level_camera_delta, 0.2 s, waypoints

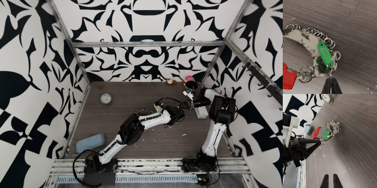R 296 755 487, -94 34 -1, 26 75 61, 9. L 122 794 428, -28 77 58, 91 1 42, 1. Camera 885, 0 78 62, 100 -1 0

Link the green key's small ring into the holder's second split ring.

R500500500500500500499 L511516510497499498499
